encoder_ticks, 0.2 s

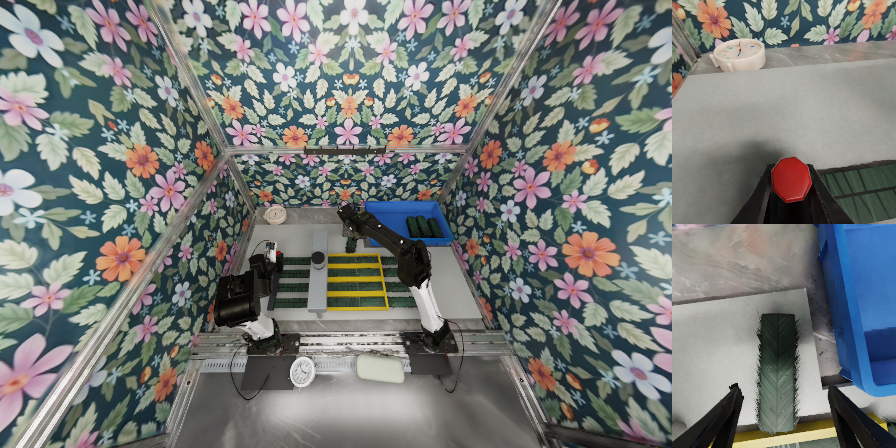R joints 37 129 120 -56 20 40, 464 -34 112, 49 -7 -87, -13 -99 1, 69. L joints 15 90 19 45 21 9, 367 342 63, 89 -12 -45, -14 -99 0, 25. Camera -119 63 898, 63 0 -77, -1 -100 0
2468,3520,3414,1408,2278,2506,69,2217,3070,2267,2558,2285,2149,25

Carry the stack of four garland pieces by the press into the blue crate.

2487,3532,3441,1387,2304,2536,70,2214,3071,2277,2547,2300,2151,12
